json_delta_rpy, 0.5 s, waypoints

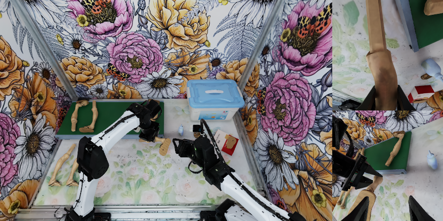R 290 -115 213, 77 51 -39, 23 -79 -57, 57. L 350 9 138, 3 -24 -97, 89 -44 13, 29. Camera -104 -49 901, 65 -1 -76, -1 -100 0

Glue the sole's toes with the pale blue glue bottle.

{"right": {"position": {"x": 110.7, "y": -49.2, "z": -127.6}, "rotation": {"roll": -27.7, "pitch": -27.4, "yaw": 5.3}, "grip": 0.62}, "left": {"position": {"x": 0.2, "y": -0.1, "z": 0.2}, "rotation": {"roll": 0.0, "pitch": -0.1, "yaw": 0.0}, "grip": 0.00}}
